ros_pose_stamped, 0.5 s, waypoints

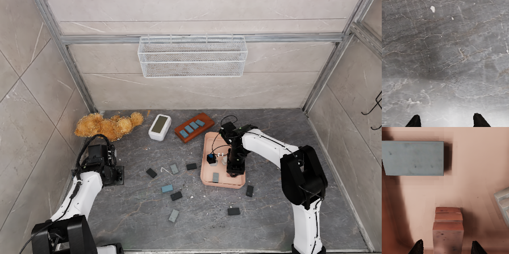R 351 -124 44, -1 0 -100, 99 -14 0, 43. L 301 354 88, 42 3 -91, 9 -100 1, 44. Camera -122 55 885, 65 0 -76, -1 -100 -1
right_pose: {position: {x: 0.3513, y: -0.1243, z: 0.0437}, orientation: {x: -0.755, y: -0.656, z: 0.004, w: 0.000}}
right_gripper: {position: 0.0426}
left_pose: {position: {x: 0.3008, y: 0.3544, z: 0.0881}, orientation: {x: -0.975, y: -0.044, z: -0.218, w: 0.007}}
left_gripper: {position: 0.0444}

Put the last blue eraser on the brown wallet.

right_pose: {position: {x: 0.3416, y: -0.0842, z: 0.1037}, orientation: {x: -0.737, y: -0.672, z: -0.065, w: 0.040}}
right_gripper: {position: 0.0370}
left_pose: {position: {x: 0.3010, y: 0.3532, z: 0.0887}, orientation: {x: -0.976, y: -0.045, z: -0.215, w: 0.008}}
left_gripper: {position: 0.0439}
